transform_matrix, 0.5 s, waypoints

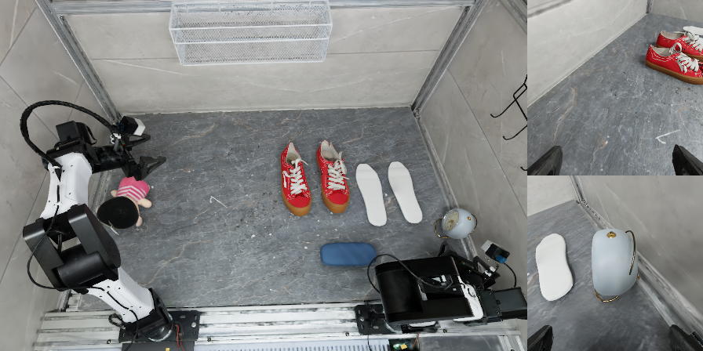R 147 -496 77, 87 -33 -37, -42 -88 -21, 89. L 411 322 227, 53 -73 -42, -82 -57 -4, 89. Camera -102 36 900, 53 -1 -85, -3 -100 -1
right matrix: 0.259 -0.421 0.869 0.147 -0.338 -0.883 -0.327 -0.496 0.905 -0.209 -0.371 0.077; gripper: 0.089
left matrix: 0.211 -0.819 0.533 0.411 -0.365 -0.572 -0.735 0.322 0.907 -0.039 -0.420 0.227; gripper: 0.089

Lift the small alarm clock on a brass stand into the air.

right matrix: 0.242 -0.430 0.870 0.156 -0.237 -0.896 -0.377 -0.513 0.941 -0.115 -0.319 0.089; gripper: 0.090
